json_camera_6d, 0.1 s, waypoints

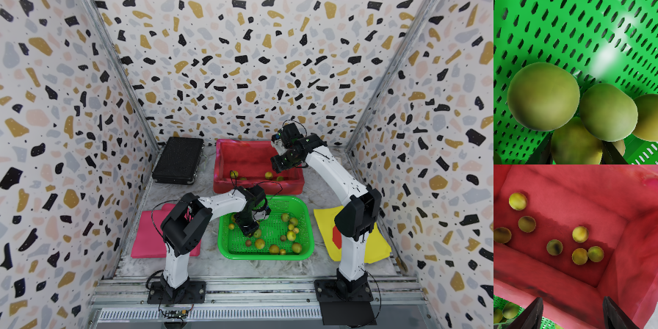R 142 5 871, -20 27 94, 90 -33 28, 55. L 6 289 878, 11 74 67, 51 53 -67, 42. Camera 891, 2 -64 -77
{"right": {"position": [0.142, 0.005, 0.871], "rotation": [-0.384, -0.906, 0.177, 0.902, -0.327, 0.281], "gripper": 0.055}, "left": {"position": [0.006, 0.289, 0.878], "rotation": [0.854, -0.411, 0.319, 0.509, 0.535, -0.674], "gripper": 0.042}}

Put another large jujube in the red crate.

{"right": {"position": [0.151, 0.044, 0.838], "rotation": [-0.428, -0.879, 0.210, 0.892, -0.375, 0.250], "gripper": 0.056}, "left": {"position": [-0.003, 0.256, 0.854], "rotation": [0.856, -0.410, 0.314, 0.505, 0.537, -0.675], "gripper": 0.038}}
